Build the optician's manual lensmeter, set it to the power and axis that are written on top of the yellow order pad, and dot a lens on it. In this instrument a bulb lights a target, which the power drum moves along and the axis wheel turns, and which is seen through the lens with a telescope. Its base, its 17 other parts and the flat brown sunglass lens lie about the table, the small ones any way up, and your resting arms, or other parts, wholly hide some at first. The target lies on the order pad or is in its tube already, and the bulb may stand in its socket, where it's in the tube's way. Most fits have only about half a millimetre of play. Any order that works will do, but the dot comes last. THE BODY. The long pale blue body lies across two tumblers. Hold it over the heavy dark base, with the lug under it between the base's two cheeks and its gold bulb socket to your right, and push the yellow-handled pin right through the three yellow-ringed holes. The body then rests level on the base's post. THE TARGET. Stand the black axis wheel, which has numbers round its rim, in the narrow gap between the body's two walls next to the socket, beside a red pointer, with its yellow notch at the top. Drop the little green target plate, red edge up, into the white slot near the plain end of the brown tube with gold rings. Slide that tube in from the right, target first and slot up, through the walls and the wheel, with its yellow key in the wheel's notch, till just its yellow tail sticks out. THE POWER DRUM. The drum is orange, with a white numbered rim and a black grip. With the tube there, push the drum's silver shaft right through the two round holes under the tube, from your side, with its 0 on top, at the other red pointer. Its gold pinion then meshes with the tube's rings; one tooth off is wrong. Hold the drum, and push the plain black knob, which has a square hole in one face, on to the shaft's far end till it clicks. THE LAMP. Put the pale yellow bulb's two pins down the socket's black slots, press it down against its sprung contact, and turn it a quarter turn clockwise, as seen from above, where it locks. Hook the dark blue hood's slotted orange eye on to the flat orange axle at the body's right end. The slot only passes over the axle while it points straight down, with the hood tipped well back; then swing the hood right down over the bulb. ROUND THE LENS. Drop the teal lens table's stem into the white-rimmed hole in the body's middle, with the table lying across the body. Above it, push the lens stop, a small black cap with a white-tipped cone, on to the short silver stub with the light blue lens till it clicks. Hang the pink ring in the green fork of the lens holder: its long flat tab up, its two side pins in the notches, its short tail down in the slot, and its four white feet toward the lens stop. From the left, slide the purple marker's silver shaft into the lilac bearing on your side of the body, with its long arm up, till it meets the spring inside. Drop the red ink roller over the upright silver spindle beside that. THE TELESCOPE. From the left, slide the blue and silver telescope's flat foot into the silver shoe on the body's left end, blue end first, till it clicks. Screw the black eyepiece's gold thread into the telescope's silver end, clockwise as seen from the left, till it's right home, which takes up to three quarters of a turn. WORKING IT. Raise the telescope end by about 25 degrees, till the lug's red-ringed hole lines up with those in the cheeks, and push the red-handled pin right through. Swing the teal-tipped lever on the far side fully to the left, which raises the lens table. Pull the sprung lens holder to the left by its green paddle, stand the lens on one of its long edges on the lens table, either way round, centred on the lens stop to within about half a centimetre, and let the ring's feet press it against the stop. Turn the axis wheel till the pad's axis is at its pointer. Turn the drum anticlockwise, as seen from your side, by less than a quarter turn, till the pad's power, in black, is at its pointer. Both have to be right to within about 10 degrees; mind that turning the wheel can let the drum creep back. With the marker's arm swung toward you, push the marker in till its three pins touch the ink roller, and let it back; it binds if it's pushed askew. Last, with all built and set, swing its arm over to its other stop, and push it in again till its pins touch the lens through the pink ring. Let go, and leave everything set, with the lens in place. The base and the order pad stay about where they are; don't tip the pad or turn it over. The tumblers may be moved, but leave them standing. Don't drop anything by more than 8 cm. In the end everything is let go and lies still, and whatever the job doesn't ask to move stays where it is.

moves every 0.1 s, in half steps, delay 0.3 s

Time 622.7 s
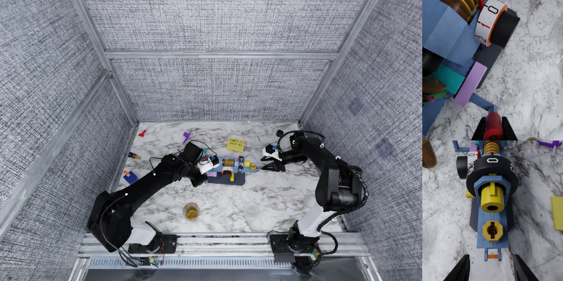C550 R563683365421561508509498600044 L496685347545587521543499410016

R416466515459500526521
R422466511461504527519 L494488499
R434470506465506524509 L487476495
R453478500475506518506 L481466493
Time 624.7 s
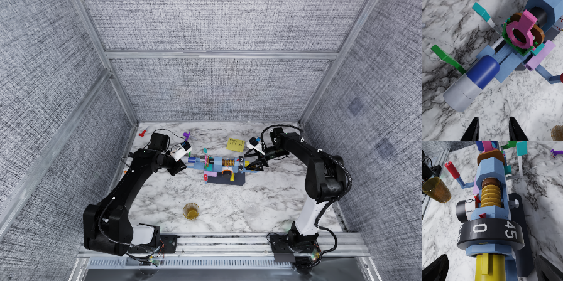C550 R544682367414551494507525597087 L469678361545582536565498424031

R498496499 L443498565518486487500
L463494549516492490500
L461494549518492491500
L456496554518490491500
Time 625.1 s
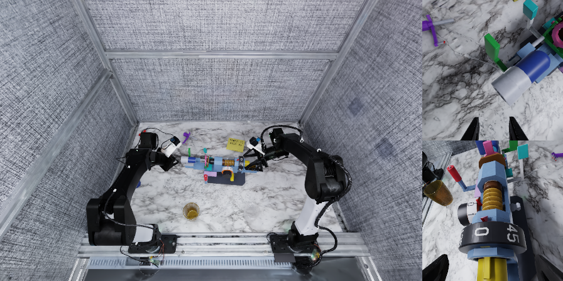C550 R543682367413549493507526596087 L458681370544578545574497432031

L455500551515490492500
L448504556515488492500
L446502560518486491500
L438502567520484492500
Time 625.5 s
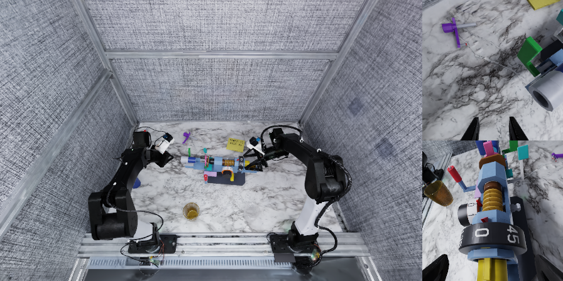C550 R543682367413548493507526596087 L450682377542574552579499438031

L454494553517488493500
L456494554519488494506
L451492560520488492506
L437498569522484493500
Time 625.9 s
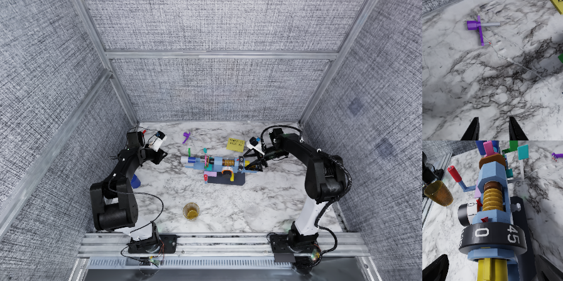C550 R543682367413548493507526596087 L441686384538572559584499446031

L448494556519486494500
L450484562522486496505
L443480570524486497505
L431490577524484497500
